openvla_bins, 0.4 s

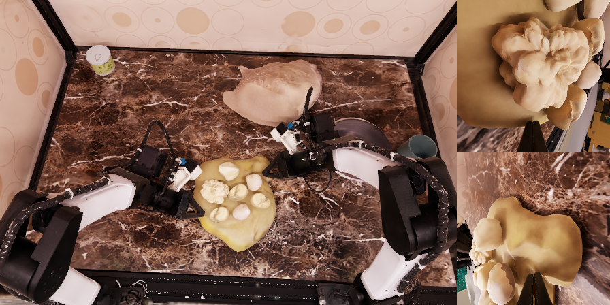R 105 52 880, -75 26 61, 64 7 76, 4. L -76 152 837, 74 40 53, 60 -4 -80, 2. Camera 866, 0 -42 -91

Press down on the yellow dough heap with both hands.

133 136 135 122 136 126 6 121 137 135 123 115 131 3
